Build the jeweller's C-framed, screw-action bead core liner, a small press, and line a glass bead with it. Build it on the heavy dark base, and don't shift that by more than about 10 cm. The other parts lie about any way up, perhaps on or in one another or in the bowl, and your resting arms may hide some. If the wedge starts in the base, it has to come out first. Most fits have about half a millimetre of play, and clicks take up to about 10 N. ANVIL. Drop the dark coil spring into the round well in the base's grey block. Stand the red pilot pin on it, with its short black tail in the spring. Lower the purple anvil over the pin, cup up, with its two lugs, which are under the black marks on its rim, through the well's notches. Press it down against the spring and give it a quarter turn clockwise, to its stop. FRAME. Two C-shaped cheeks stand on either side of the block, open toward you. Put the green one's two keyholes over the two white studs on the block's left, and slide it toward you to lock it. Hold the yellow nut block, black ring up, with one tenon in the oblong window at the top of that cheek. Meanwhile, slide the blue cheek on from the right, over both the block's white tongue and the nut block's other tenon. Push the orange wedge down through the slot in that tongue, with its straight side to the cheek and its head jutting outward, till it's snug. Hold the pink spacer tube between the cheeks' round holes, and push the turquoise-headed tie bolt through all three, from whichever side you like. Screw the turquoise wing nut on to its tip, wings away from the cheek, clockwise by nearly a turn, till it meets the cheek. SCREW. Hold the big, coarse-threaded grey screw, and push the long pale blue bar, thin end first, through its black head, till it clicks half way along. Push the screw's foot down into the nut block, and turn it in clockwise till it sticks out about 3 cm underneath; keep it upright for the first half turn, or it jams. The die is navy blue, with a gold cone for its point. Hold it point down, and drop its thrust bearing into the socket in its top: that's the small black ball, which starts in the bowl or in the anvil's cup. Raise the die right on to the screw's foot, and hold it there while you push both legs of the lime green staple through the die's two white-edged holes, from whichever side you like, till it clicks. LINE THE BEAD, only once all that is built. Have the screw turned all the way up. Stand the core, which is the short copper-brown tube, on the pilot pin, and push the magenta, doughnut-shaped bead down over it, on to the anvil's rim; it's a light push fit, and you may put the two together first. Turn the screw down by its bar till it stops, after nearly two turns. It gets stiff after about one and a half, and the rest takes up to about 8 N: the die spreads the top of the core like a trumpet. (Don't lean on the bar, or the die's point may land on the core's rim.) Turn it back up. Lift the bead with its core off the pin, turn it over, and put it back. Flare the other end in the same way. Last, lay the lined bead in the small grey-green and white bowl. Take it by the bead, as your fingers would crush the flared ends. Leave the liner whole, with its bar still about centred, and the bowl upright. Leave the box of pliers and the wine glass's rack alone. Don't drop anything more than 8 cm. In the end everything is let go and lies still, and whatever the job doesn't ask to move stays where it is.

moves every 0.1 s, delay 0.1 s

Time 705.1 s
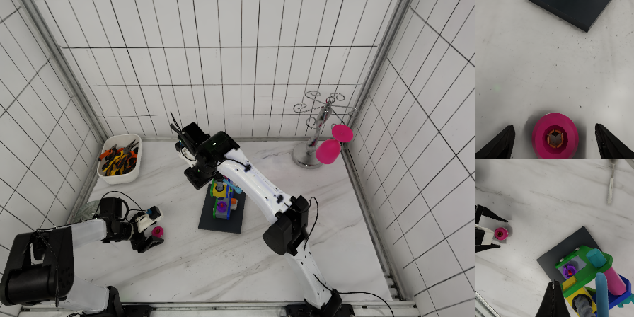C550 R464670370470591528570501572000 L423722350559574532550498413079

hold
L501498501504500493500
L501498501507500487500
L502497501511500482500
L504494503513501479500
L506490506516502477500
L506487509518502477500
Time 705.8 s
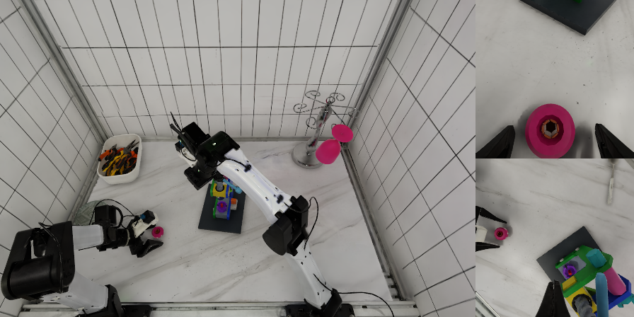C550 R464670370470591528570501572000 L422724348567564537552495415079

L506485508519502477500
L506483508520502477500
L505483508520502477490
L503484508520502477490
L502483507517502483494
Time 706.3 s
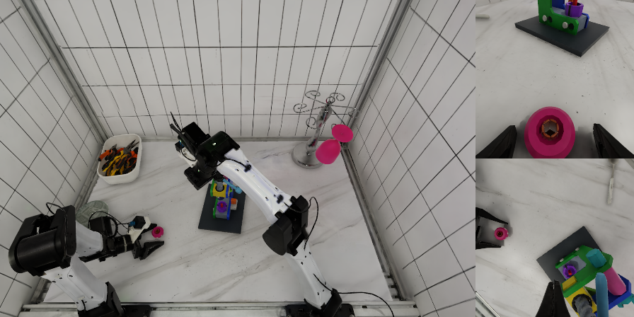C550 R464670370470591528570501572000 L424724349580538546552494415073

L501484506513502489500
L501488504507501494500
L500490503505501496500
L501493501503501496500
L501495499502501497500
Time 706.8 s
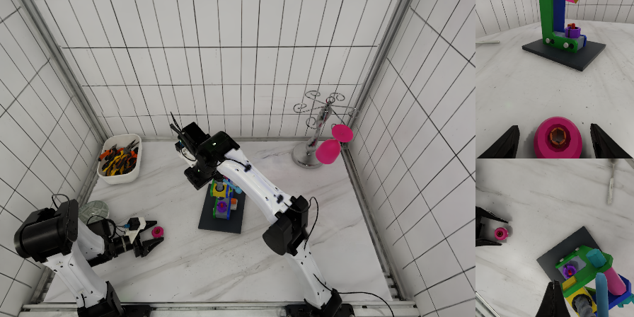C550 R464670370470591528570501572000 L424721351583524550551499414070

L501496499
L500498499
hold
hold
hold
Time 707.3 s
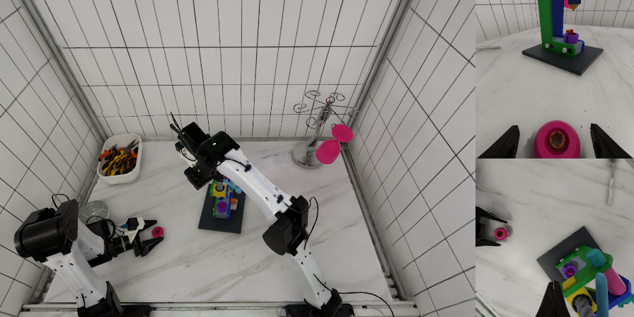C550 R464670370470591528570501572000 L424719351584521549551499414070

hold
L499502499499500500482
L499503498499500500482
L499503498499500500460
L500502498500500500460
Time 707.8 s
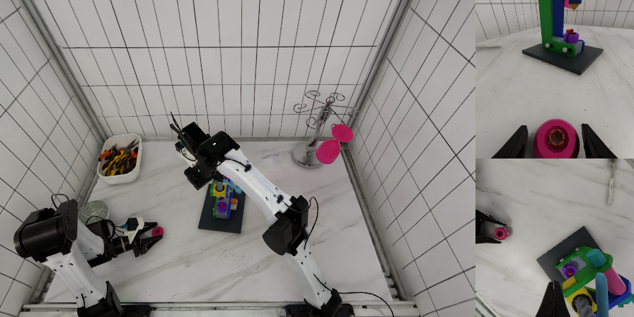C550 R464670370470591528570501572000 L424720351584521550551498414047

L500501499501500500460
L500501499500500500460
L500501500500500501460
L503485500
L506469500499499503490
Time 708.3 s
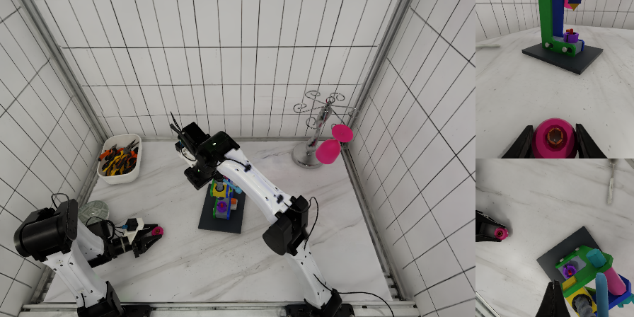C550 R464670370470591528570501572000 L424720350584521550551497414041

L519466502496494507490
L530474504492490511490
L526492504488488508490
L521497513489481509490
L521496518492475510490
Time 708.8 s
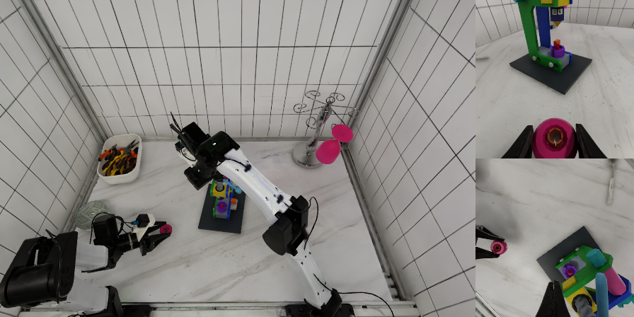C550 R464670370470591528570501572000 L435709348582530549551499414041

L517495516496478509490
L515490521500474508490
L514490525501468508490
L513489520503474506490
L512484523506470504490
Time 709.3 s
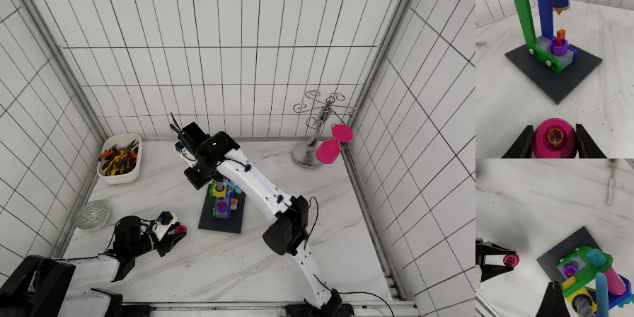C550 R464670370470591528570501572000 L449710347570544556562500422041

L512481528508465502490
L526476526511465500490
L527470530515462496490
L523465534517459492490
L522462532519459488490
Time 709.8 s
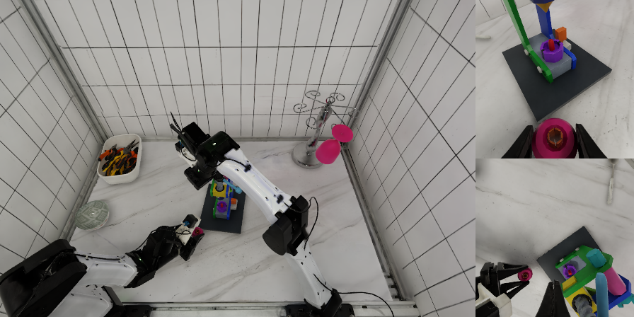C550 R464670370470591528570501572000 L462713347550549571578509439041

L522460529520461484490
L521461525519463482490
L510465520516470484490
L507466519514474484490
L505470517512478485490
